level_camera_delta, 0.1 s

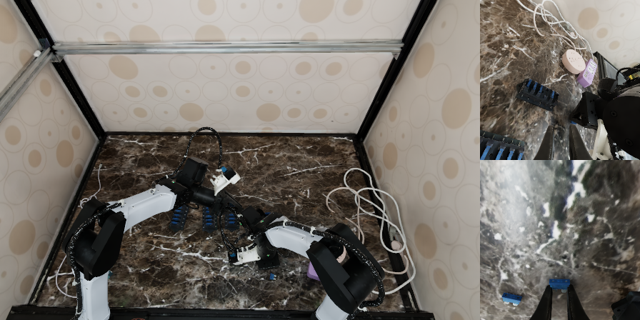R 73 915 306, 2 100 0, -13 0 99, 16. L -12 790 428, 89 43 -12, 17 -56 -81, 15. Camera 929, -1 79 62, 100 1 0

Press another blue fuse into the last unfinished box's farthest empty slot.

R503491493497500499494 L500500500500500500501
